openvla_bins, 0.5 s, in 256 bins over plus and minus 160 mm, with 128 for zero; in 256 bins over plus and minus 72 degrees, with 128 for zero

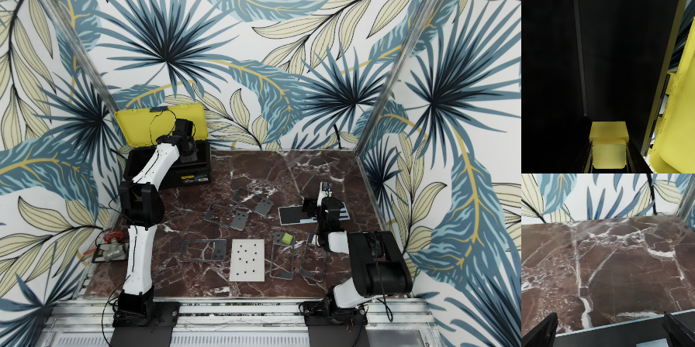R 233 99 930, 4 -46 88, 100 8 -1, 93. L -312 -97 1035, -10 2 100, -17 -99 1, 31. Camera 878, 0 -62 -78

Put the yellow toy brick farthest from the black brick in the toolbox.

128 128 128 128 128 128 255 128 154 158 120 127 129 53
